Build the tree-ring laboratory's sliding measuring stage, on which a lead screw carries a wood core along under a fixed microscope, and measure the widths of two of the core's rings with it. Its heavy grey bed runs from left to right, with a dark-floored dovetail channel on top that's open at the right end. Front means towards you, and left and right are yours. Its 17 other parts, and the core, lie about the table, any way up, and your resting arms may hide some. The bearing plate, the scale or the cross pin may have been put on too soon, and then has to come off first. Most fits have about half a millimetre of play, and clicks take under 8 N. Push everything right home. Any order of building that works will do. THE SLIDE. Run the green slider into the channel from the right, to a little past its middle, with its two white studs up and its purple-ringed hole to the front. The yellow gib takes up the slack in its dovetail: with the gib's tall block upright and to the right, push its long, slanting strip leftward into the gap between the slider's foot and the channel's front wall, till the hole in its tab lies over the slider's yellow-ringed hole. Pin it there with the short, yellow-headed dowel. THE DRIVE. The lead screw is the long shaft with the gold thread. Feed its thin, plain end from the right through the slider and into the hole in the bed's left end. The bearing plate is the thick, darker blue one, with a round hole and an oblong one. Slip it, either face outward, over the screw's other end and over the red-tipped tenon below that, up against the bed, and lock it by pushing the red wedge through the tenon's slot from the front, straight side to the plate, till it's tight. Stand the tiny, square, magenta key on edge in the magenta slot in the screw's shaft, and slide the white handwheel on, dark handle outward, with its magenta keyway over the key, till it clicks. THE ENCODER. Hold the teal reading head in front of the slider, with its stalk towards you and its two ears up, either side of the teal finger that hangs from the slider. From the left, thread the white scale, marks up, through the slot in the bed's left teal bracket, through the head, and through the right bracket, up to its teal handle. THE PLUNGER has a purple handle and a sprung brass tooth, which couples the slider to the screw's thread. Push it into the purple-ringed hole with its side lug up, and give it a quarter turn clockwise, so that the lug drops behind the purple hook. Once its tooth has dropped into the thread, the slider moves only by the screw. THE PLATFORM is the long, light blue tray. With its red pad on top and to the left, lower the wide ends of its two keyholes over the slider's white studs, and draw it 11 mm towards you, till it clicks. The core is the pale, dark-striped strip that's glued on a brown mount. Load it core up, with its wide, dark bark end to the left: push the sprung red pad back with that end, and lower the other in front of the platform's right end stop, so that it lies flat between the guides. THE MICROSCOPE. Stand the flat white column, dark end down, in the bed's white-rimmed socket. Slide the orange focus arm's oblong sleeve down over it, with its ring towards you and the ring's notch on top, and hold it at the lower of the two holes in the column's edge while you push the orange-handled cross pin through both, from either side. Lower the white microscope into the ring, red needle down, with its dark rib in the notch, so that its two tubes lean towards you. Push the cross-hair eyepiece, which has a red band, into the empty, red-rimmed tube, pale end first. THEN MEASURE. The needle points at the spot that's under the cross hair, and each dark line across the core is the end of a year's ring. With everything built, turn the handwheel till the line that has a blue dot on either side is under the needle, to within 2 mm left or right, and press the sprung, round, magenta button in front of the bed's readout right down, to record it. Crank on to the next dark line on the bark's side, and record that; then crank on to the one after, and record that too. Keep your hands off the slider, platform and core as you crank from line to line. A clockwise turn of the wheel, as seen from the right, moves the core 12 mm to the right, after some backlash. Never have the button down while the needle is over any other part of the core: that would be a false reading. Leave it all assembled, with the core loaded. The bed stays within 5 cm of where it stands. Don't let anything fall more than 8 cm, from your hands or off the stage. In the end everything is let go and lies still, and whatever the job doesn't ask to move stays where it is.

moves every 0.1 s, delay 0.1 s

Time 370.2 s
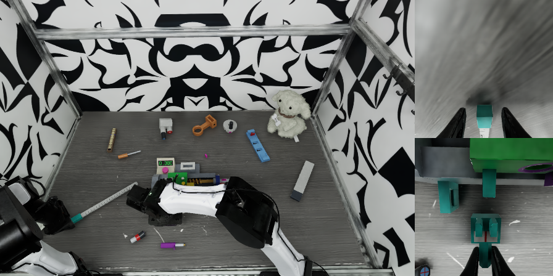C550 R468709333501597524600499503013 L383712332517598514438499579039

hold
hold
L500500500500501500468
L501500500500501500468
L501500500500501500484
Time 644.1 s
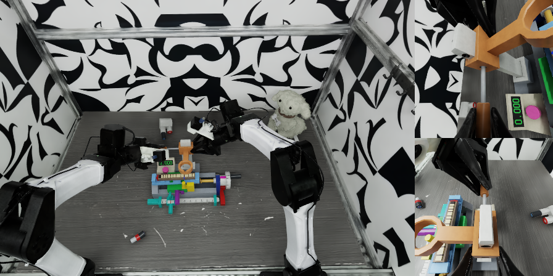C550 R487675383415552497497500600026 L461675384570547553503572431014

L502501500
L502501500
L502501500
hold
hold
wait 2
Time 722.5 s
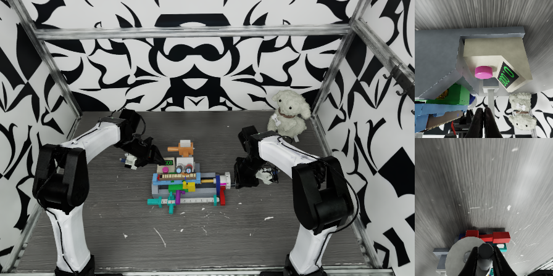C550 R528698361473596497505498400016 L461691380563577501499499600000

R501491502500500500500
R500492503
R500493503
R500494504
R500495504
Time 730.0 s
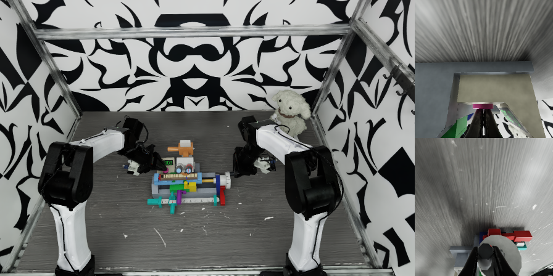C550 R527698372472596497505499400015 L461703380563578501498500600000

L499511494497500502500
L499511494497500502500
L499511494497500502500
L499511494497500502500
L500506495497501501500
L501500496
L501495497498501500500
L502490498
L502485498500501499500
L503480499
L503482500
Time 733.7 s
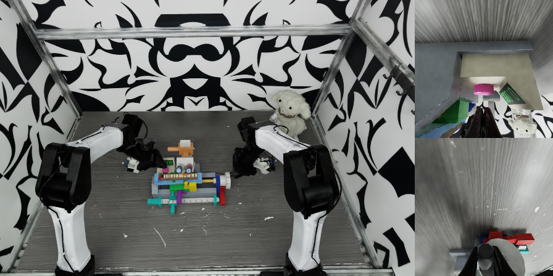C550 R527700372472596497505498400015 L462697380564577501498500600000

R499510502
R498510500
R498510499
R498510497
R498508497
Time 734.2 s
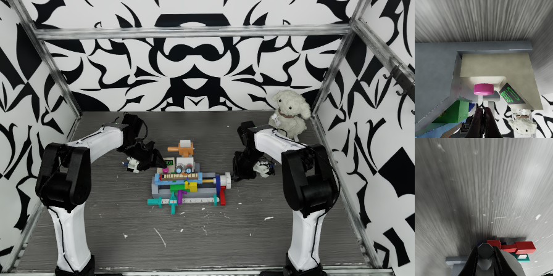C550 R528704371473596495505496400016 L462697380564577501498500600000

R498506497
R498503499505500501500
R499503498505500500500
R499504494504500499500
R499503491503500499500
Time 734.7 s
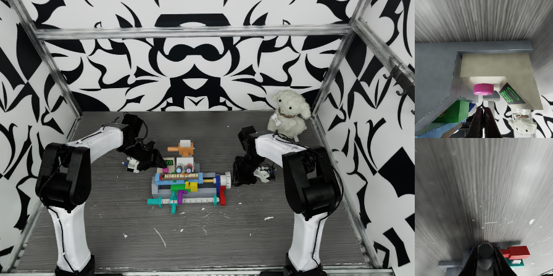C550 R528706367471596495504497400015 L462697380564577501498500600000

R499502488
R500500487
R500498485
R500496485
R500494484
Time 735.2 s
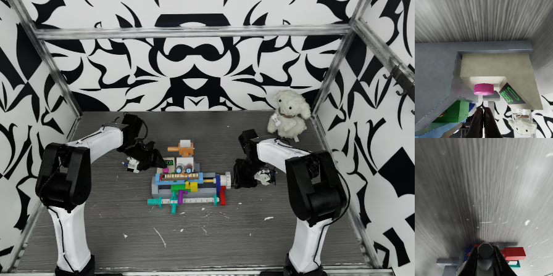C550 R528706365471596499503500400015 L462697380564577501498500600000

R500492485
R500490485
R500488486
R499486487
R499485488
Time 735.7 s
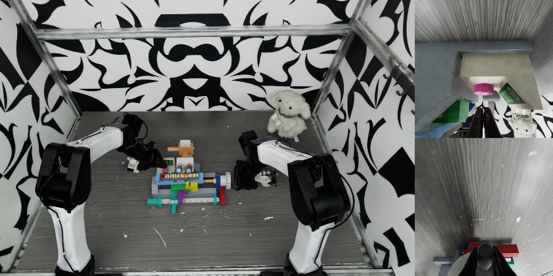C550 R528705363472596499503500400016 L462697380564577501498500600000

R499483490
R500482492
R500481493
R500480495
R500479498
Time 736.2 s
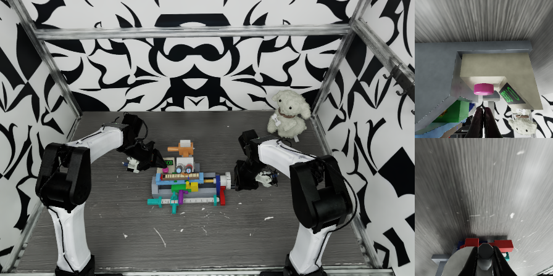C550 R528702361473596498504499400016 L462697380564577501498500600000

R500478500
R500478502
R499479504
R499479506
R498480509
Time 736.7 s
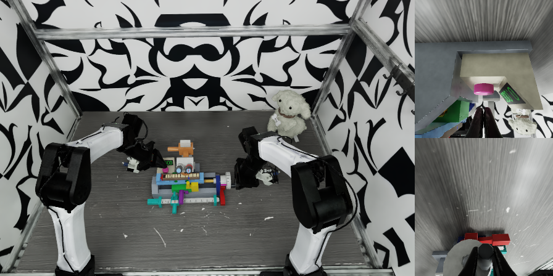C550 R528700361473596496504497400016 L462697380564577501498500600000

R498482511
R498484513
R498487514
R498490516
R497490518503499502500
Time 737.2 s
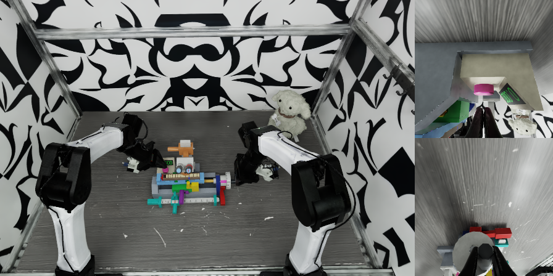C550 R528696363474596495504496400016 L462697380564577501498500600000

R497493520503499502500
R497494523504500502500
R497497524505500502500
R497500525506500502500
R497501526508500502500
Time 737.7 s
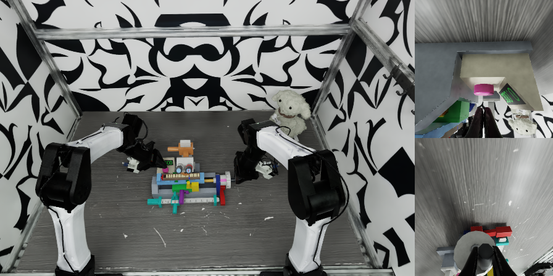C550 R528695364474596490504491401016 L462697380564577501498500600000

R498503527508500502500
R497506528509500502500
R497508529509500502500
R497508529510500501500
R497507531511501501500
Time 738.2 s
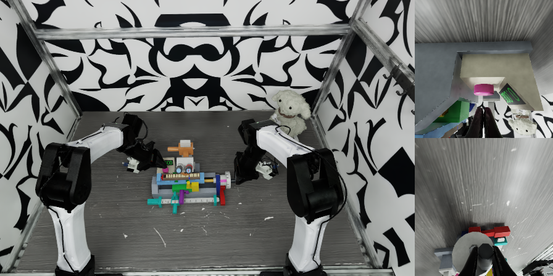C550 R528696363473596487505488401016 L462697380564577501498500600000

R498505532512501501500
R498504533512501501500
R498504533513501501500
R497504534513501501500
R497503534513501501500
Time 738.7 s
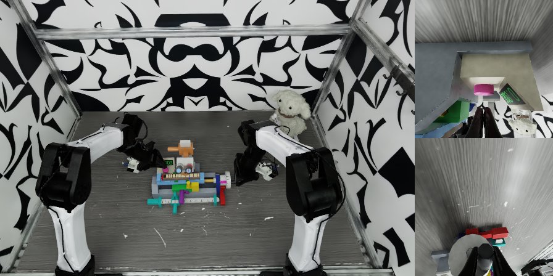C550 R528697363474595485505486401016 L462697380564577501498500600000

R497503534513501501500
R497502535514501501500
R497500536515501502500
R497498537516501502500
R497498537516501502500
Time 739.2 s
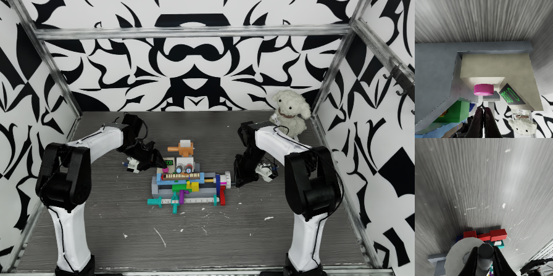C550 R528698362474595483505484401016 L462697380564577501498500600000

R497498536516501502500
R500500500500500500500
hold
hold
R500500502
R500499502
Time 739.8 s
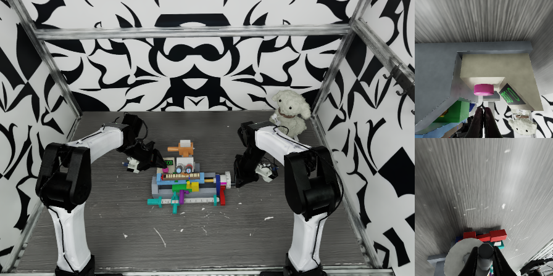C550 R528698362474595483505483402016 L462697380564577501498500600000

R500499502
R500499502
R500499502
R500499502
R500499501
R500500500
R500500500500500500500
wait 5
R499498500507500501500
R498497500514500502500
R498494502515501502500
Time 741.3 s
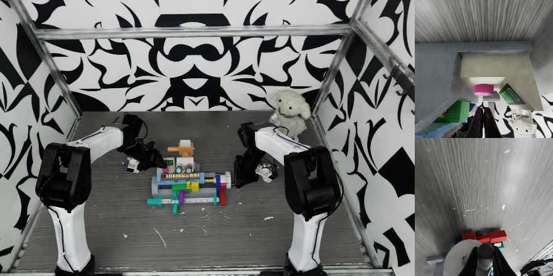C550 R528699362474595483505483402016 L462697380564577501498500600000

R497487505514500502500
R498485505508500501500
R498487504505500501500
R499486505504501501500
R499484506504501501500
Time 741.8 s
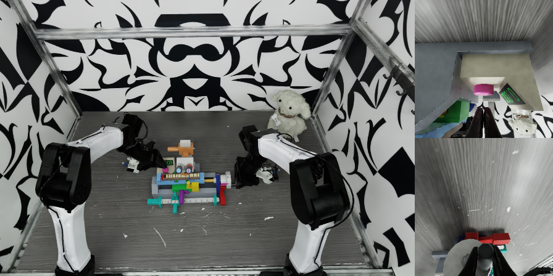C550 R528699362473596493505494400016 L462697380564577501498500600000

R499483507504501501500
R499482508504501501500
R499482510504501501500
R499483511504501501500
R498485512504501501500
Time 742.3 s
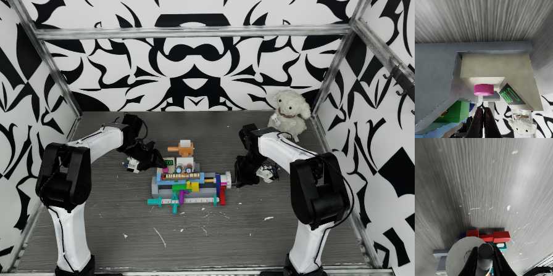C550 R528698362473596493505494400016 L462697380564577501498500600000

R498487512504501502500
R499490512503501501500
R499492512
R499495510
R499497503
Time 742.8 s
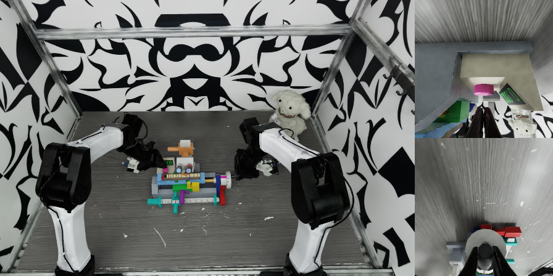C550 R528695368472596500504501400016 L462697380564577501498500600000

R499497500497499501500
R499497499497499501500
R499497500497499501500
R499497501497499501500
R499498501497499501500
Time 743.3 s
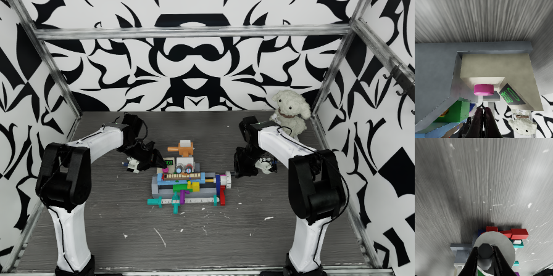C550 R528696371473596500504501400016 L462697380564577501498500600000

R499498501
R499499501
R499499501
R499500502
R499502502
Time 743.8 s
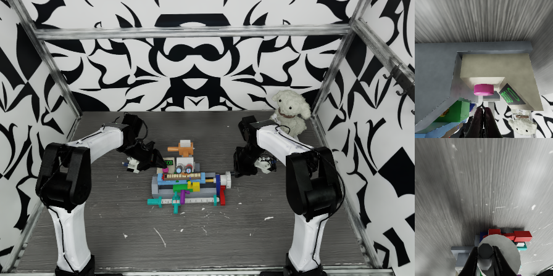C550 R528697372473596499503500400016 L462697380564577501498500600000

hold
hold
R499497498
R499496498
R499496498
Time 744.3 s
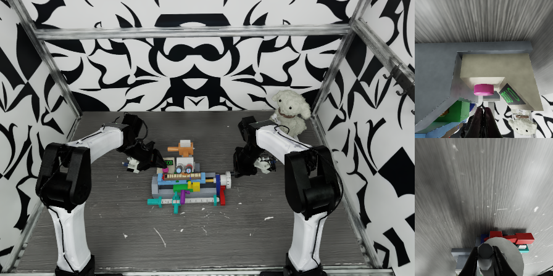C550 R528699373473596498504499400016 L462697380564577501498500600000

R499496499
R499497499
R499498500
hold
hold
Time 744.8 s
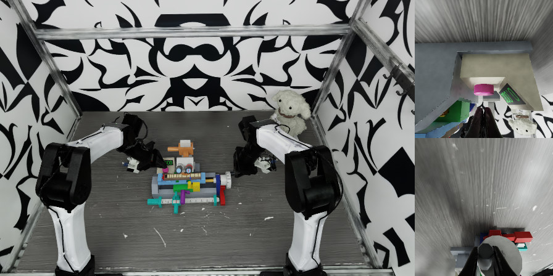C550 R528698372472596497505498400016 L462697380564577501498500600000

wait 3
R496499500500500501500
R493498499500499502500
R492499498
R490499498500499503500
R488498497500498503500
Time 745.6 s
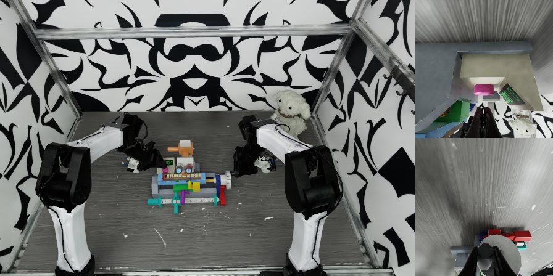C550 R527698372472596497505498400016 L462697380564577501498500600000

R488498497500498503500
R489498497500498503500
R490498498500499503500
R490499498500499503500
R490499498500499503500
R490499497500499503500
R491499498
R492499498
R492499498
R492499498
R493499498
R493499498
R494499498
R494499498
R495499498
R495499498
R495498498
R495498498
R495498498
R495498498
R495498498
R496498498
R496498498
R498499499500500501500 L499504500
R501499499500500500500 L499509501
L499512501
R501499499 L499514500
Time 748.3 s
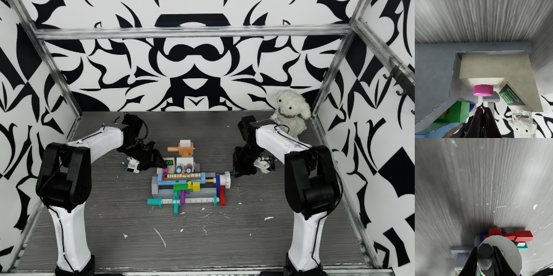C550 R527698372472596497504499400016 L462698380564577501498500600000

L498514499
L498514497499500501500
R501499499 L497515496
R501499499 L496515495498500502500
R501499499 L496514495498500503500
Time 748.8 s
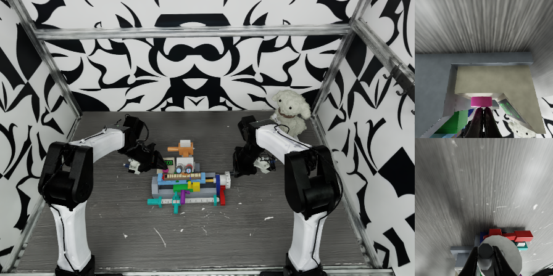C550 R527698372472596497504499400016 L462701380564577501498500600000

R501499499 L496514495498500503500
R501499499 L494517494497500504500
R501499499 L494517494497500504500
R501499498 L494517494497500504500
R501499498 L494515494497500504500
R501499498 L494514494497500504500
